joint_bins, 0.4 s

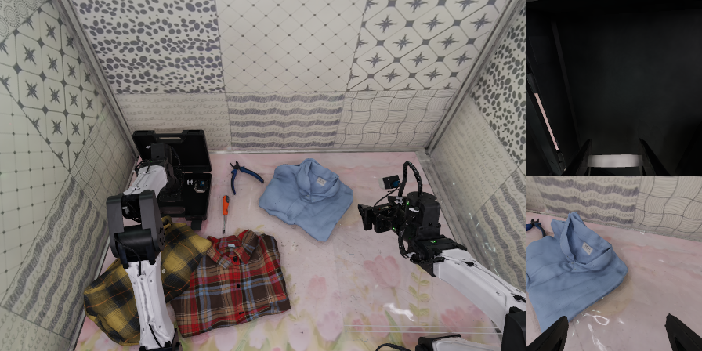R joints 8 71 37 6 -7 -4, 376 -237 170, 84 22 -49, 26 -97 0, 91. L joints 8 131 102 -37 1 98, 531 378 41, 41 2 -91, -91 0 -41, 43. Camera -112 77 893, 64 0 -77, -1 -100 -1

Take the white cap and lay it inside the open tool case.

128 128 128 128 128 128 250 128 128 128 129 128 128 105
